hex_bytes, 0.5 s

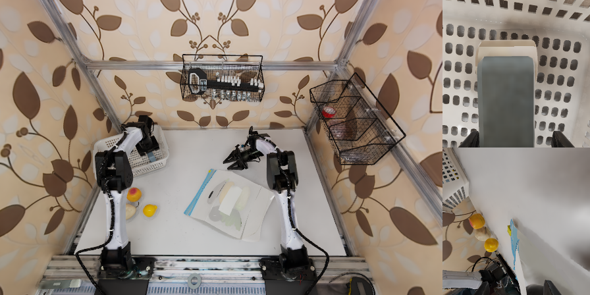R 28 832 560, -87 47 -16, 50 83 -26, 42. L -386 835 649, -13 96 24, 86 -1 51, 54. Camera 882, 0 78 63, 100 1 0

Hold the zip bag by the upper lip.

78B8258817F17CF7FF8C688484B50C78E86B92C6B2
